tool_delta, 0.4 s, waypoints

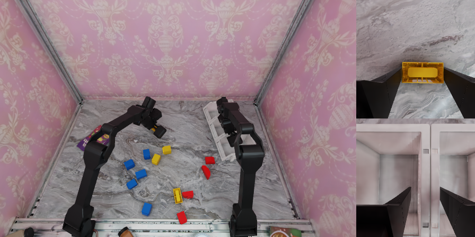R 286 826 551, 37 93 6, 20 -1 -98, 45. L -123 859 621, 28 92 29, 73 0 -69, 66. Camera 880, 0 78 63, 100 0 0

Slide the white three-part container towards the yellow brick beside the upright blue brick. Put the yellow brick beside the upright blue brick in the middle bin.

R500500500500500500455 L500500500500500500453
